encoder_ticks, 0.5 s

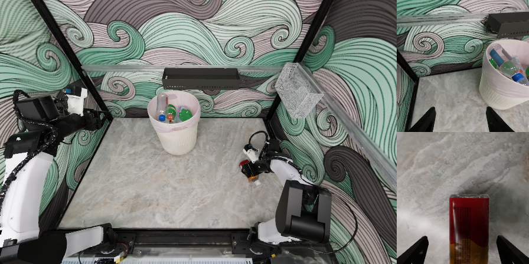R joints -14 89 53 -38 -16 -36, 318 -332 62, 34 21 -92, 43 -90 -4, 82. L joints 14 75 90 -41 22 10, 383 323 395, 90 -19 -40, -20 -98 1, 64. Camera -59 -63 801, 65 0 -76, 0 -100 0
1894,3064,2653,1618,1861,1637,82,2202,2899,3075,1581,2298,2157,64

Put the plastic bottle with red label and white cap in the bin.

1924,3147,2603,1796,1884,1675,82,2202,2899,3075,1581,2298,2157,65
